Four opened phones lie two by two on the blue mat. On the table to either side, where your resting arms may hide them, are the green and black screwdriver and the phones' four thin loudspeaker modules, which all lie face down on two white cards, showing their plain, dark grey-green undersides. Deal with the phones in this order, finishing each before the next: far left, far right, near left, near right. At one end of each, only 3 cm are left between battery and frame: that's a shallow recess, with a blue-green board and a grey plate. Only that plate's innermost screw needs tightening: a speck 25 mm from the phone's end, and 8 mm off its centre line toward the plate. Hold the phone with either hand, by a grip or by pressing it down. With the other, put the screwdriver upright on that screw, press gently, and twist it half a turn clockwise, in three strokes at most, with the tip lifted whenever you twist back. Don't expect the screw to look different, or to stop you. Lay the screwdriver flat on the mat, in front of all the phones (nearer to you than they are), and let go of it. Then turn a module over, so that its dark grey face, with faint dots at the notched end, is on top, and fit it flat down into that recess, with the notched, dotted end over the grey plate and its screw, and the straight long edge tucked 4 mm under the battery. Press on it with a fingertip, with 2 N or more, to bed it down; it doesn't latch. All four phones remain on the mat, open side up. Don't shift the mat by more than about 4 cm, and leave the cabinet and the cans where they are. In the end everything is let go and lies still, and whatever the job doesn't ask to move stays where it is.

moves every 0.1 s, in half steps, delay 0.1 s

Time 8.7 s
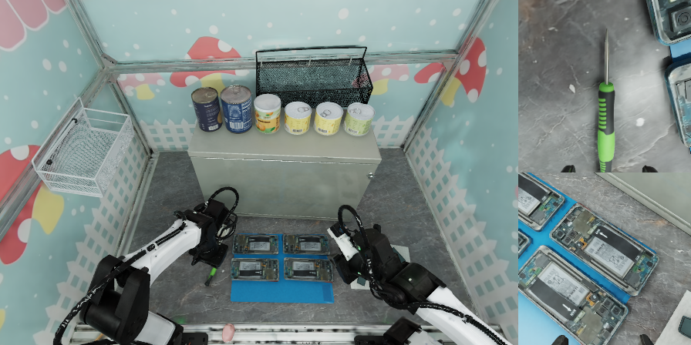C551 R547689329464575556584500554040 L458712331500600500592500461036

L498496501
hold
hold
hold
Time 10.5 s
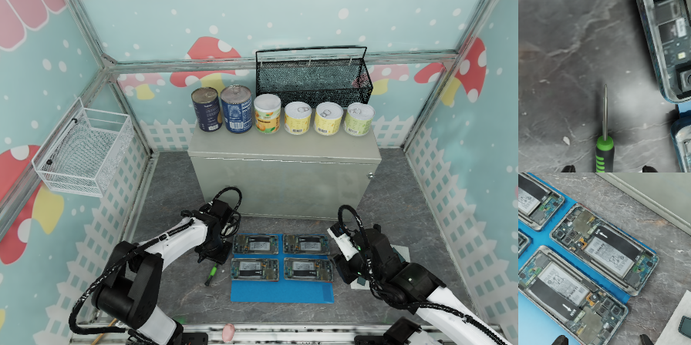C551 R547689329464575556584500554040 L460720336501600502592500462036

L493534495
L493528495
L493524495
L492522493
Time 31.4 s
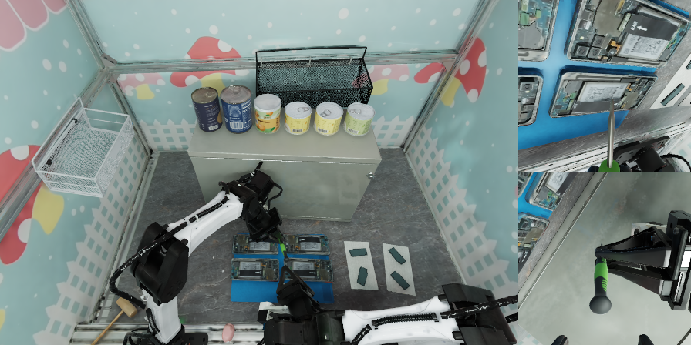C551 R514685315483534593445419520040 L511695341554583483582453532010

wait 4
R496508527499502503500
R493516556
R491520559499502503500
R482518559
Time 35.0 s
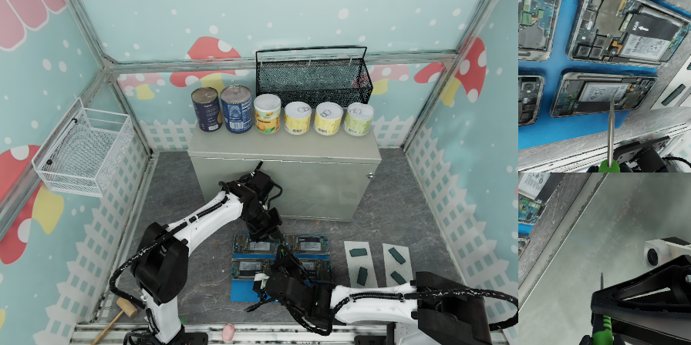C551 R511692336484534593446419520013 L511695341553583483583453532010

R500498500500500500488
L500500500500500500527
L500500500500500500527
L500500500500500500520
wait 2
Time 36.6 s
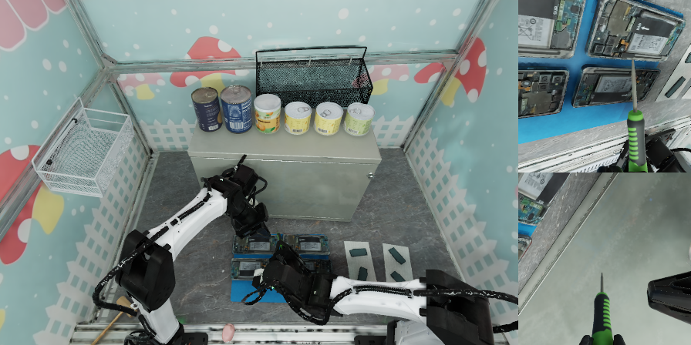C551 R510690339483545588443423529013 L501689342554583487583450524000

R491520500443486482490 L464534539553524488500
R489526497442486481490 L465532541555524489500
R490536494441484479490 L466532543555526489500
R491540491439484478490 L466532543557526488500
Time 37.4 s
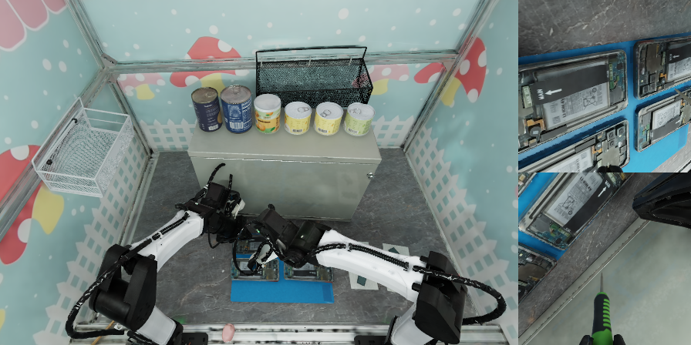C551 R505688345483582555434449555013 L486702347560580510580442486000

R500532482438482476490 L474520536557530484500
R500532479436482477490 L478520535559530483500
R504532478436482477490 L478518532559532483500
R508540476439484478490 L486518530552528484500
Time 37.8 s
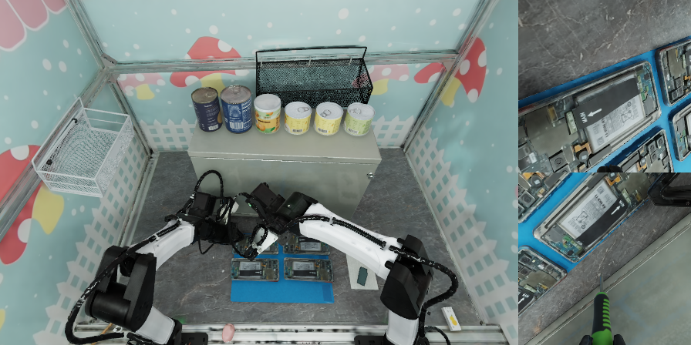C551 R503688348487594533428468561013 L479709350564574519575443466000

R510546472443484478490 L493522529544524486500
R513556468452488478490 L502532521531518490500
R512558471463490481490 L503538514520514491500
R511554474471492484490 L506534511514510493500
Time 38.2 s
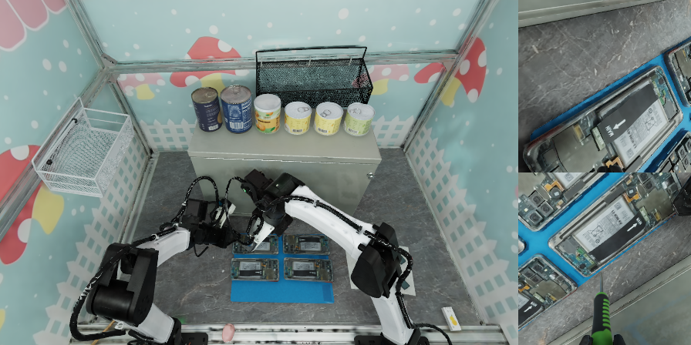C551 R502692350492599514423485562013 L477713353569568525570447451000

R509546479477494487490 L505528509511508492500
R506538486481496490490 L505524509510506493500
R507538487484498491490 L503524505508506494500
R505538488484498491490 L502522504506504494500
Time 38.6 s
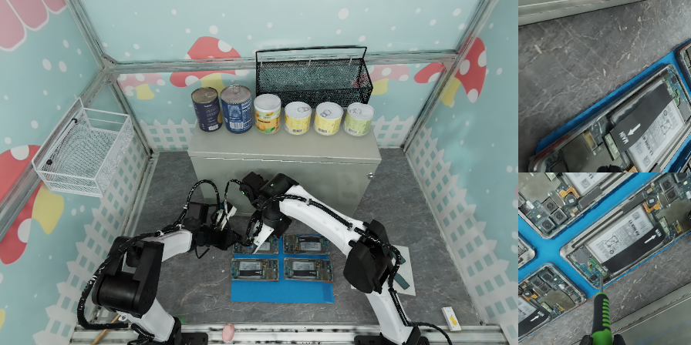C551 R502696349496600508422491562013 L477717353570567526569448449000

R505540488484498491490 L504524503503504494500
R505542488484498491490 L503524501503504494500
R507536487485498492490 L503522501503504494500
R506528486485498492490 L502516499503504494500
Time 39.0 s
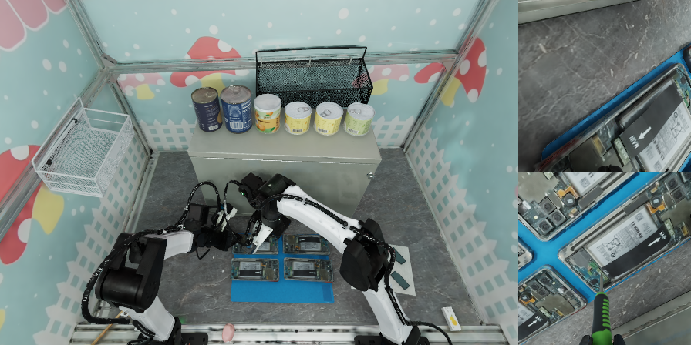C551 R502699350497600507422494562013 L477720354570567526569449448000

R506524486486498494490 L502510499503504494500
R505524484486498494490 L502508499503504494500
R507524483486498494490 L501510497502504495500
R507524483487498493490 L501510497502504495500
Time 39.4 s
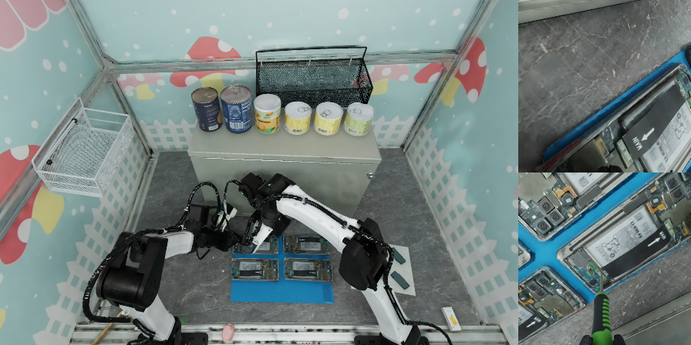C551 R502699350497600506422494562013 L477720354570566527568449448000

R506522486487498493490 L501508497502504495500
R505512488491498496490 L504504498
R503504492 L501504497
R503498496 L501504497
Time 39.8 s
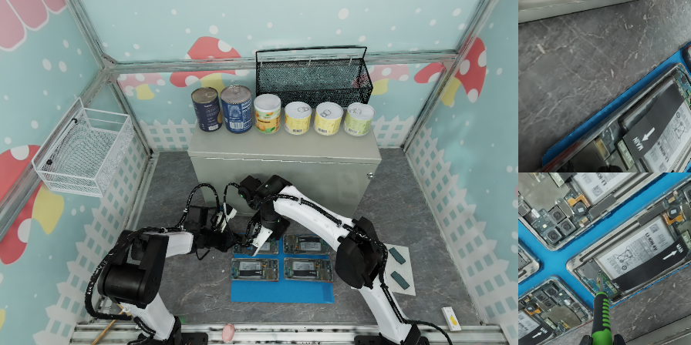C551 R503702349500600501421500561013 L477721354572564527566448446000

L499504498
L499504498
L498504496
L498504496
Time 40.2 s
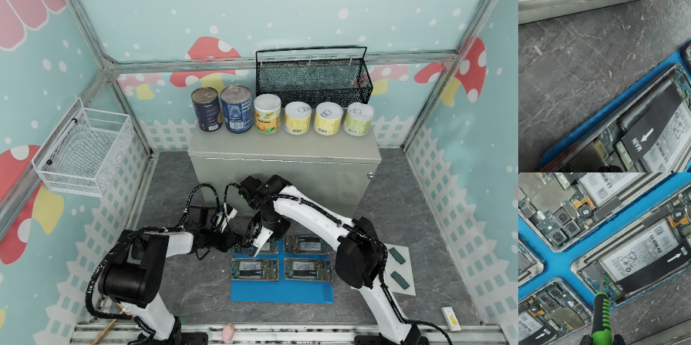C551 R503702348500600499421501561013 L478721354573563526565448445000

L499504498
L499504498
L499504498
L499504498
L499504498
L499504498
L499504498
L499504498
L499504498
L497504499
L497504499
L497504499
R502498504 L499504498
R504500507 L499504498
R504502507 L499504498
R502504508
R500506504 L497504499
R499508503 L497504499
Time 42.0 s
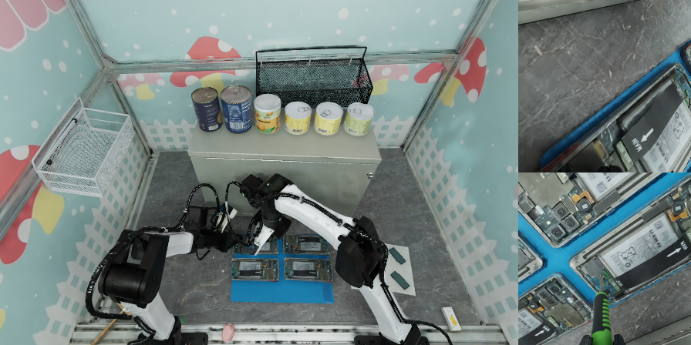C551 R504702349500600500421500562013 L478721354573563526565448445000

R499508503 L497504499
R499510503
R498510501 L499504498
R498510501
R498510501
R500510500
R500510500 L497504499
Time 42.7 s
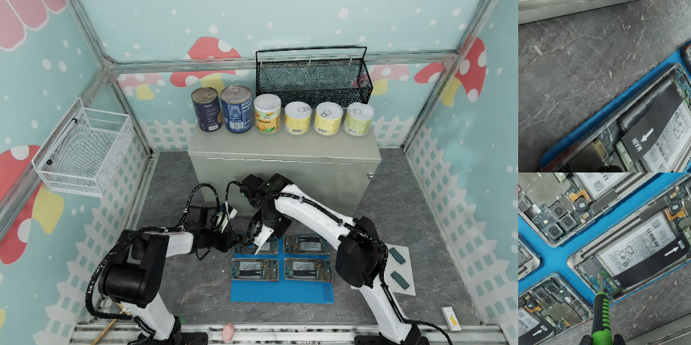C551 R503702350499600500421499561013 L478721354573563526565448445000

R502508499 L497504499
R504508498 L497504499
R504506498
R502506499 L499504498
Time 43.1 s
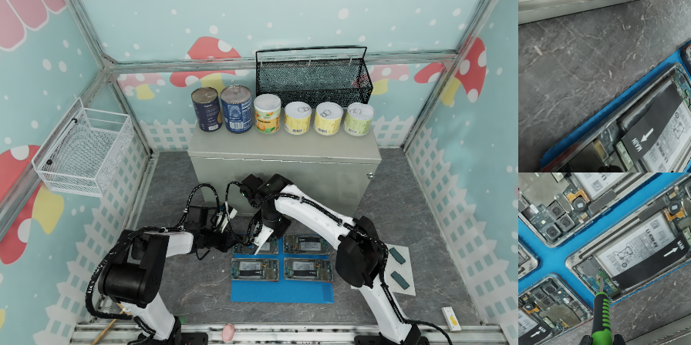C551 R503703350499600500421499561013 L478721354573563526565448445000

hold
L499504498
R502508499 L497504499
R503514496498500496490 L497504499
R503518496497500495490 L497504499
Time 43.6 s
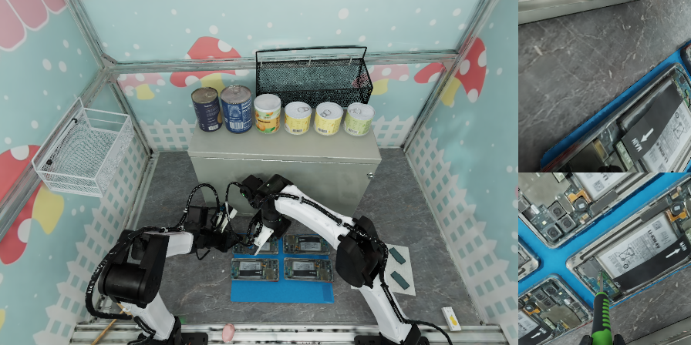C551 R503703349500600500421500561013 L478721354573563526565448445000

R504518498497500495490 L499504498
R504518498497500495490
R501518497
R502518499 L497504499
R502518499497538495490
R501518497497576495490 L499504498
R501518497497610495490
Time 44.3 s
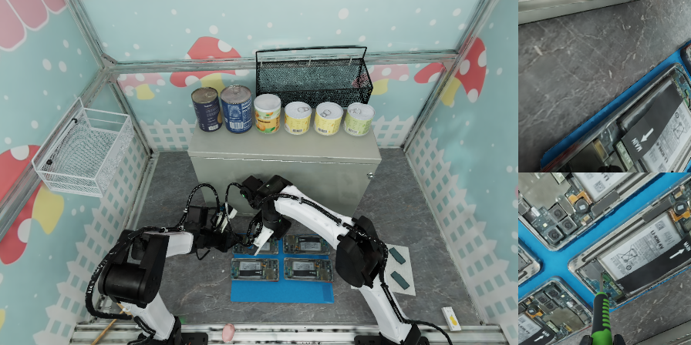C551 R504704349500600500425501567013 L478721354573563526565448445000

R503518496496626493490 L499504498
R504518498498636492490 L497504499
R503518496498640492490 L497504499
R503518496498642492490 L499504498
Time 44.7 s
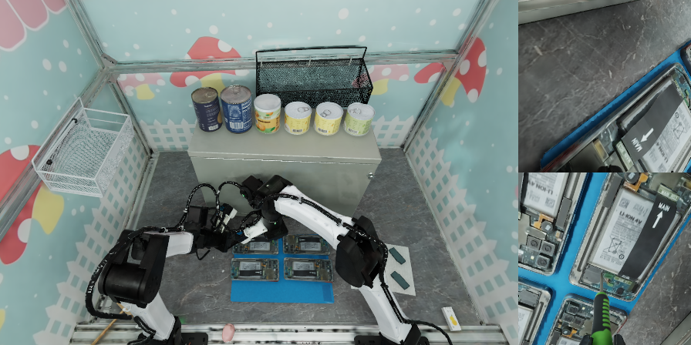C551 R503704349501600499473501596013 L478721354573563526565448445000

R503518496498642492490 L499502498
R503518496498642492490
R503518496498642492490 L497504499
R503518496497604495490 L497504499
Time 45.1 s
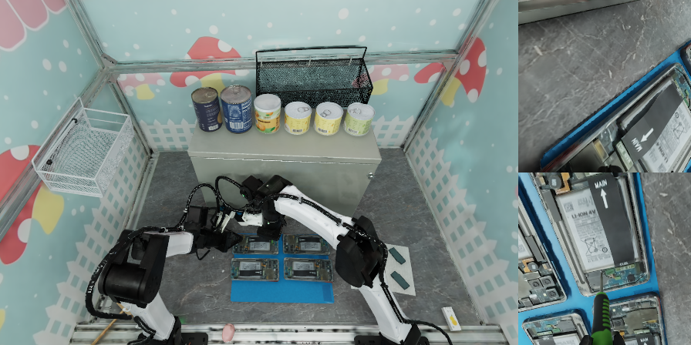C551 R503704350501600499538501593013 L478721354573563526565448445000

R503518496497566495490
R503518496497536495490
R503518496497520495490
R503518496497512495490
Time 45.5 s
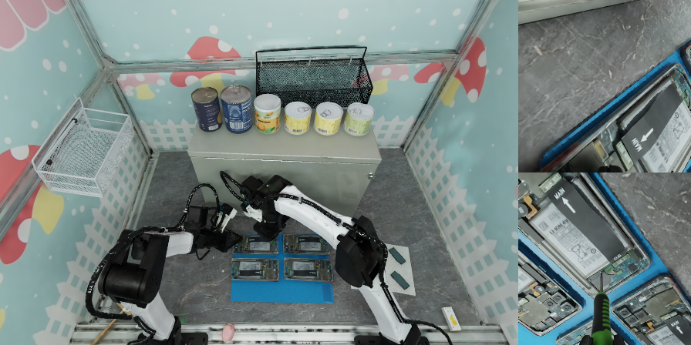C551 R503704350501600499566500575013 L478721354573563526565448445000

R503518496497508495490
R503518496497504495490 L499504498
R503518496497502495490
R504518498
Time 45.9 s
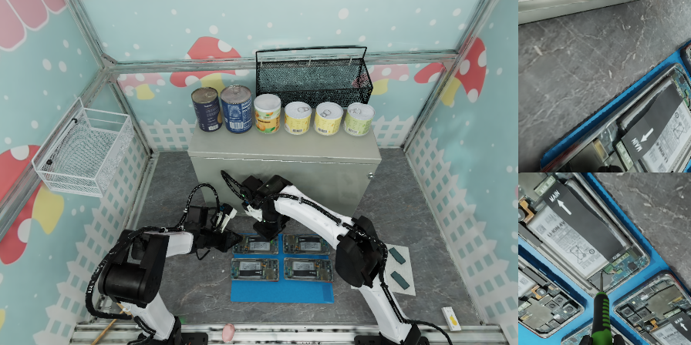C551 R503704350501600499569500572013 L478721354573563526565448445000

R504516498
R499470489504498503490
R494422480509498509490
R497424481511460508490
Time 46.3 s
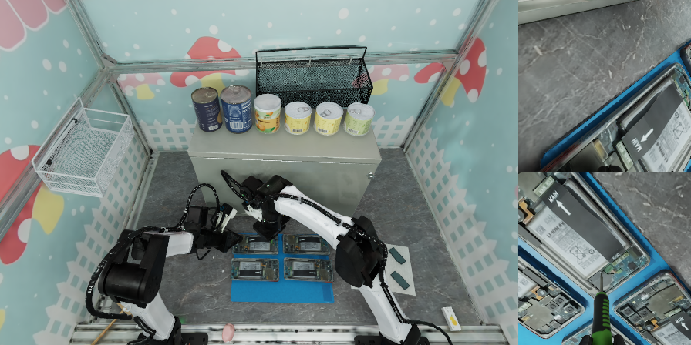C551 R503704350501600499570500571013 L478721354573563526565448445000

R498426483510420506490
R494430492512386510490
R495434498514370509490 L499504498
R492434502515362510490
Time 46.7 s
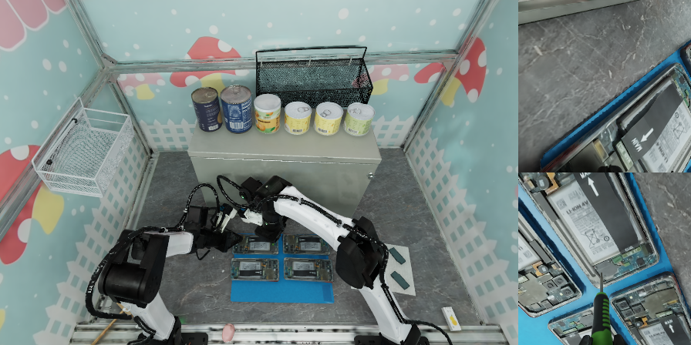C551 R504703347503600497545501590013 L478721354573563526565448445000

R490434503515358510490
R490434503513354511490 L497504499
R490434503513354511490 L497502499
R492436502513352511490 L497502499
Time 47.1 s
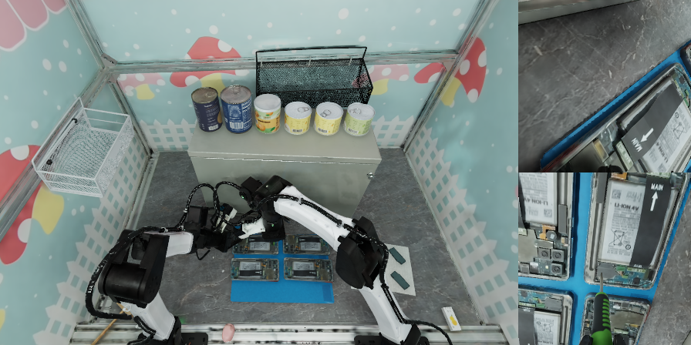C551 R504702347503600498482503598013 L478721354573563526565448445000

R491438500515352510490 L499504498
R493440499513390511490 L499504498
R493440499513430511490
R493440499513460511490 L497504499
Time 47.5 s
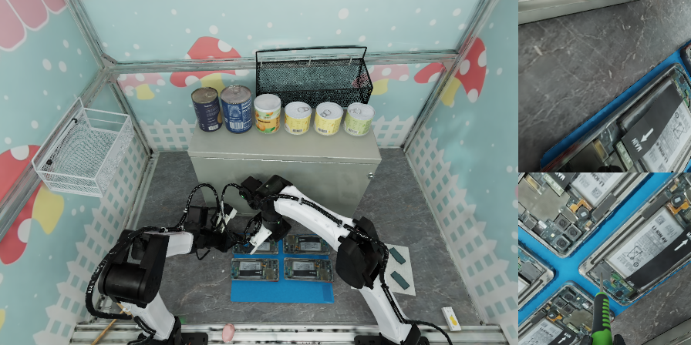C551 R504702347502600498430503572013 L478721354573563526565448445000

R493440499513476511490 L497502499
R493442499511484512490 L497502499
R493442499510488511490
R494448501510492511490 L499504498
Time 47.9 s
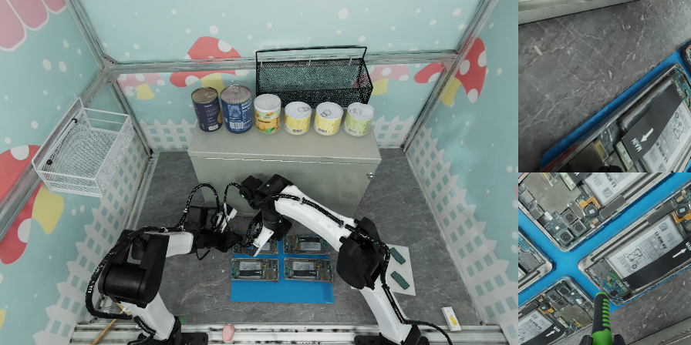C551 R504700347501600500423501564013 L478721354573563526565448445000

R494462501508496507490 L499504498
R497480499 L499504498
R498494501 L497504499
L497504499
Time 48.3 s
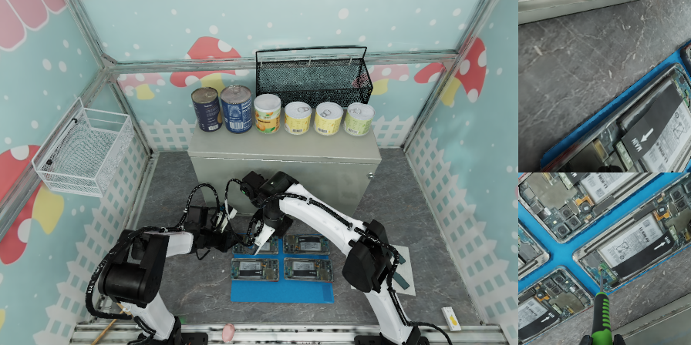C551 R503694347496600504421495561013 L478721354573563526565448445000

hold
L499504498
R501512506498502496490
R502522508
R502524508
R504536507493502495490
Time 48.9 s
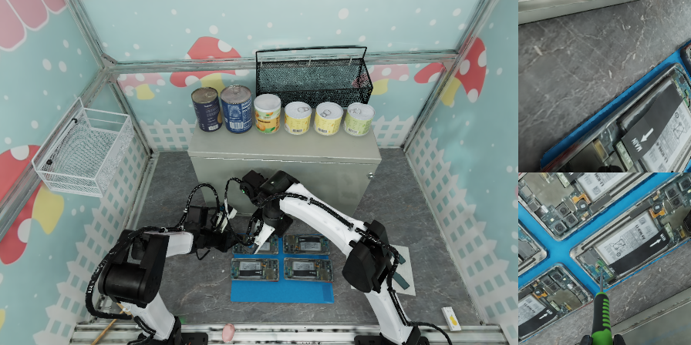C551 R503693348496600505421494561013 L478721354573563526565448445000

R503542510493502495490 L499504498
R502548508492502493490
R500552509492502493490
R500552509492502493490 L497504499
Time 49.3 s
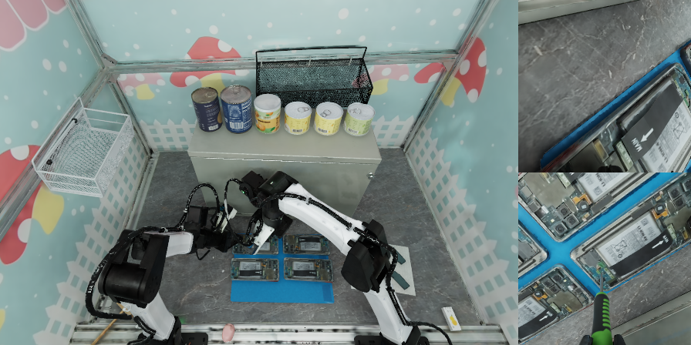C551 R503695348497600504421495561013 L478721354573563526565448445000

R501550511493502495490 L497502499
R499544512494502497490 L497504499
R499540512 L499504498
R501538511495500496490 L499504498
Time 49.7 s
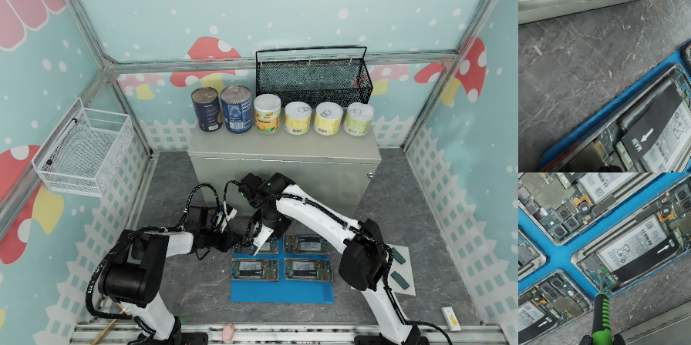C551 R503697348498600503421497561013 L478721354573563526565448445000

R500536509
R502534508 L497502499
R502532508 L497504499
R502532508 L497504499
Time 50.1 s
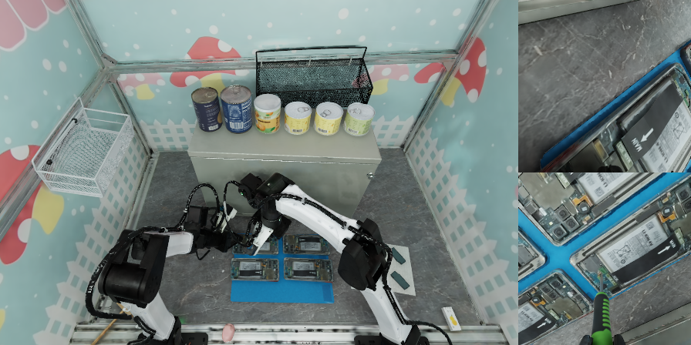C551 R503698348499600502421498561013 L478721354573563526565448445000

R502528508
R503518505
R501508502
hold
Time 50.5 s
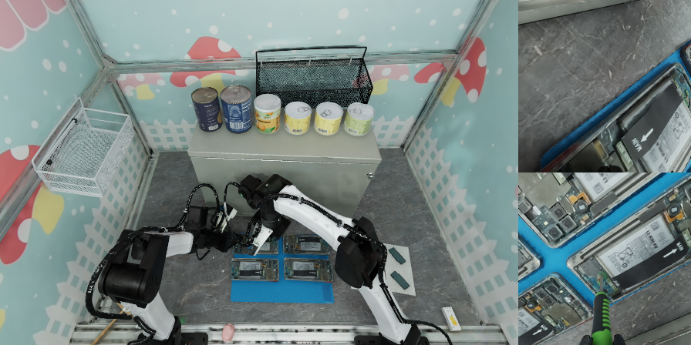C551 R503702349500600501421500561013 L478721354573563526565448445000

hold
L499504498
L499504498
hold
L497504499
L497504499
R502504499 L499504498
R504506498
R503508501 L499504498
R501506502 L497504499
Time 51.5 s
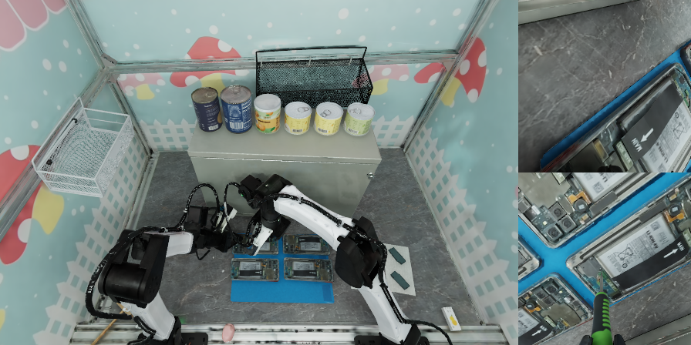C551 R503702349501600501421500561013 L478721354573563526565448445000

R500504504 L497502499
R500504504
R501506502 L499504498
R503506501 L499504498
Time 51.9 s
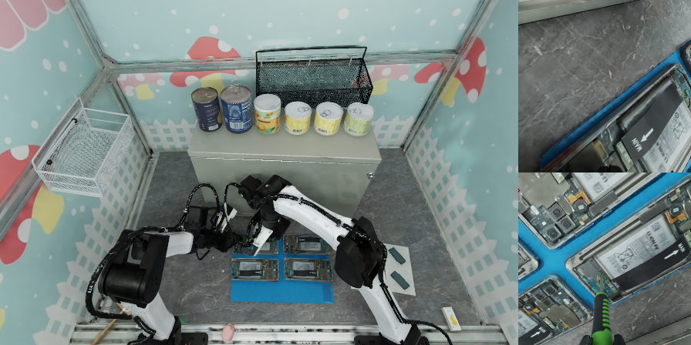C551 R503703349500600501421500561013 L478721354573563526565448445000

R503506501
L497504499
L497504499
hold
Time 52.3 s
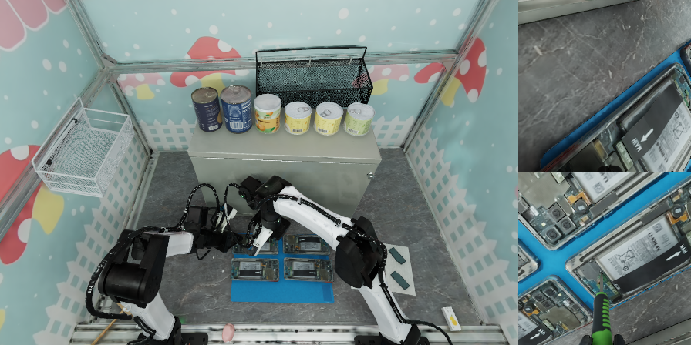C551 R503704349501600501421500561013 L478721354573563526565448445000

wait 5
L499504498
R501504497 L499504498
R501510497497500499490
R503516496496500497490
R503522496494500497490
R504522495494500497490 L497504499
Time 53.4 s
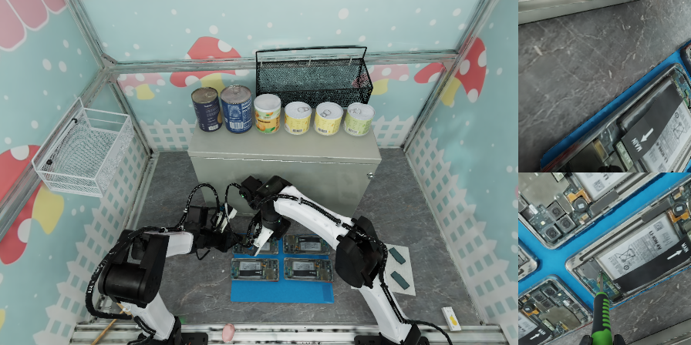C551 R503704350500600501421500561013 L478721354573563526565448445000

R504522495494500497490 L497504499
R504522495495500496490
R502522495495540496490
R503522494494578494490 L499504498
R502522495494610494490
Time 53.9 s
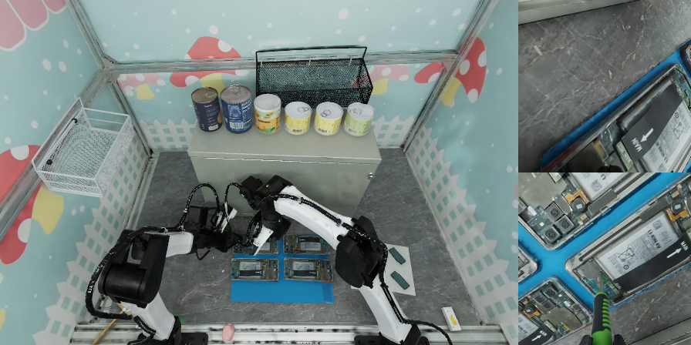C551 R503704350500600501425500566013 L478721354573563526565448445000

R504522495496626493490
R503522494496636493490 L499504498
R503522494496640493490
R503522494496642493490 L497504499
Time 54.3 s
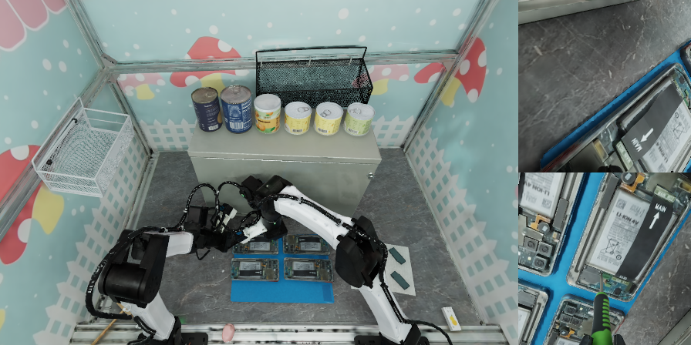C551 R503704350500600500473500596013 L478721354573563526565448445000

R503522494496642493490 L497502499
R503522494494642494490
R503522494494644494490 L499504498
R503522494494606494490 L499504498
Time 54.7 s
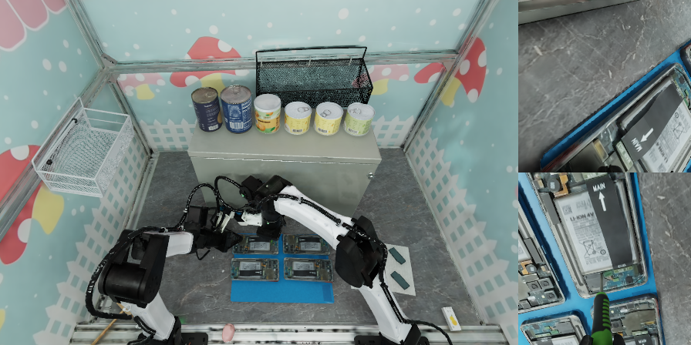C551 R503704350501600500538500593013 L478721354573563526565448445000

R503522494494568494490
R503522494495536496490 L497502499
R503522494495520496490 L497504499
R503522494495512496490 L497504499
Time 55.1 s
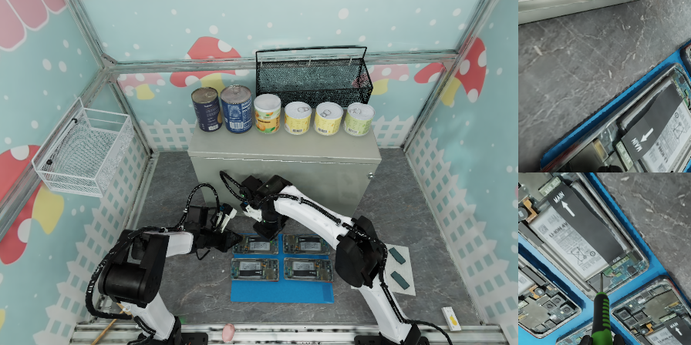C551 R503704350501600500566500575013 L478721354573563526565448445000

R503522494495508496490 L497504499
R503522494495506496490 L497504499
R503522494495504496490
R503492492501504502509 L499490498497500504509
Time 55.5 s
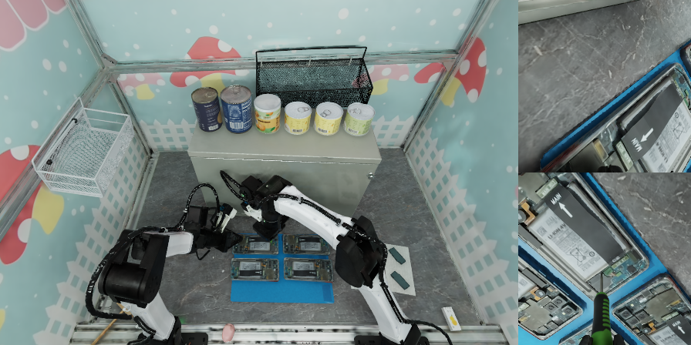C551 R503704350501600500568500574013 L478721354573563526565448445000

R500462491507504510500 L499478498
R500440491512504514500 L497470499
R498416483519498524500 L497454499
R491392482527494533500 L497438504
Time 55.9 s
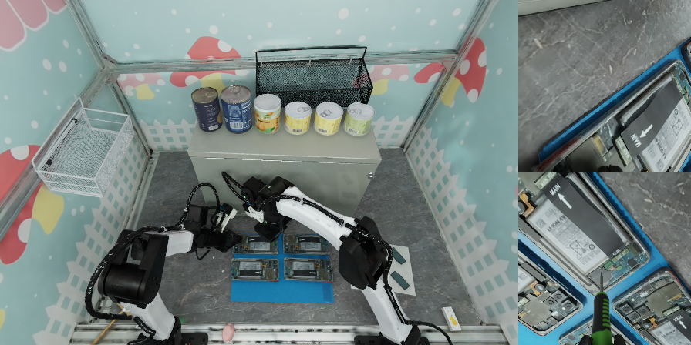C551 R505703348500600500568500573013 L477721353572565524566446448000

R487398471529482541500 L502424508511500499500
R480414466529472546500 L506412515514500497500
R477450451525462543500 L507414510521502500500
R469468446523456544500 L508420503522502504500
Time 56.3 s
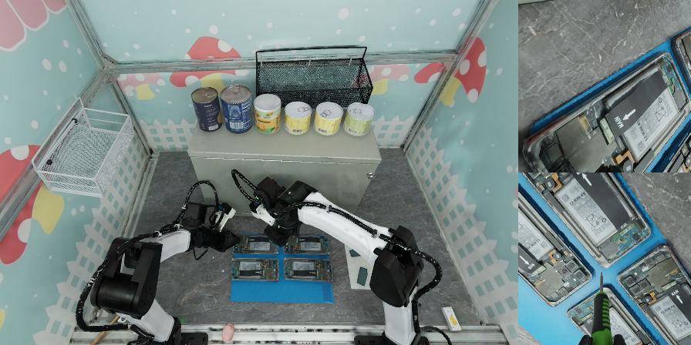C551 R509694342487599507563503578013 L476716351570568522568446450000

R463474447524454546500 L507428492524502508500
R459468449526454550500 L505436488525502509500
R458460450525454552500 L502444483526502511500
R457458448526452554500 L499452478524502512500
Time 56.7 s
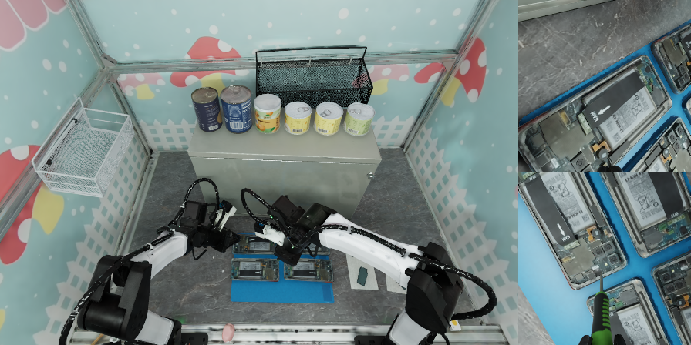C551 R511697330473596506545507589013 L477709348567569526570453446000

R459460447526452554500 L499452478525502514500
R459462445525452552500 L499450480525502514500
R459464447525452552500 L499450480525500514500
R458466450525452552500 L497452481524500512500
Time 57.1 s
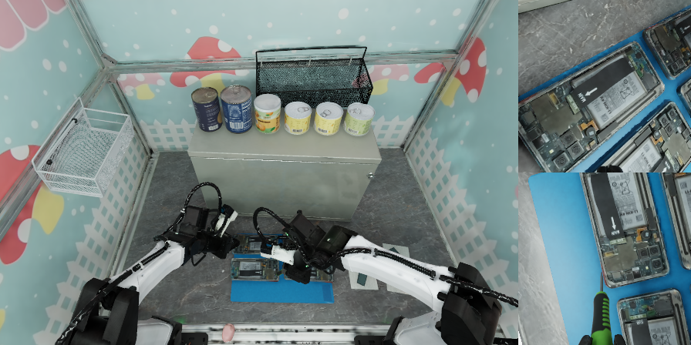C551 R511698319456590504524508597013 L477705343562573530572462443000

R460486462522462545500 L496454480524500512500
R458502472518472538500 L497452481524500512500
R460520489517482532500 L498452479524500512500
R462530500515488528500 L498452479524498512500
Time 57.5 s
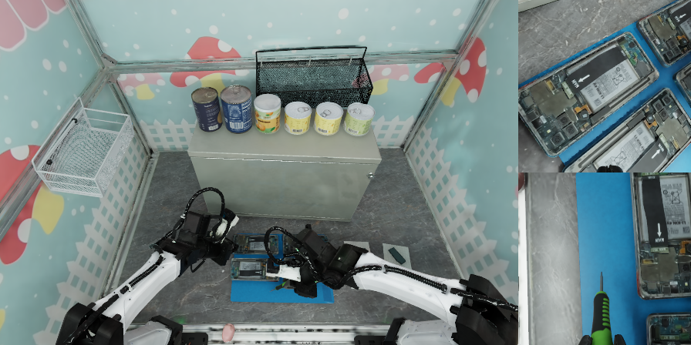C551 R512704311446584499508506599013 L476701338556575534574472440000

R469528510514492527500 L496454480524498512500
R474528516512494523500 L494456480522496511500
R487530514510496519500 L492456481522496511500
R493524513509496518500 L493456483521496509500
